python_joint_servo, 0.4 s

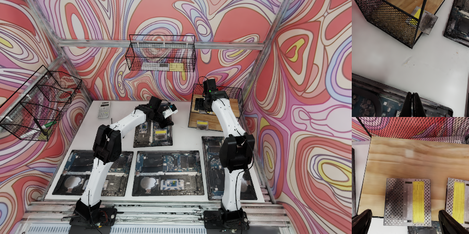R joints 9 121 120 -57 7 11, 528 -239 200, 56 -4 -83, -8 -100 0, 93. L joints -27 138 120 -38 32 27, 489 -38 86, 19 -68 -71, -91 -40 14, 0. Camera -85 -71 846, 64 1 -77, 2 -100 1
right.servo_j([0.158, 2.109, 2.102, -0.987, 0.114, 0.196])
right.gripper.move(0.093)
left.servo_j([-0.472, 2.412, 2.086, -0.655, 0.556, 0.477])
left.gripper.move(0.000)

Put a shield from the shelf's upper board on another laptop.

right.servo_j([0.155, 2.112, 2.061, -0.946, 0.116, 0.201])
right.gripper.move(0.094)
